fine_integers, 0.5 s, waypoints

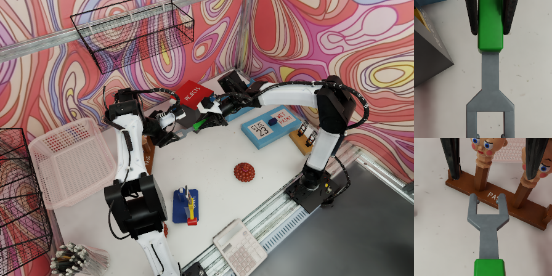R 379 -51 187, 22 86 -46, 97 -17 15, 20. L 399 54 205, 1 -67 -74, -97 16 -16, 63. Camera -49 218 805, 48 -33 -81, -59 -81 -1
37923,-5135,18742,-16764,-15486,-11715,1978,39924,5360,20499,16122,-20142,7840,6263

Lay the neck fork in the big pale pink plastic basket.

37924,-5136,18742,-16765,-15486,-11715,0,39461,5580,20343,16193,-20134,7592,6402
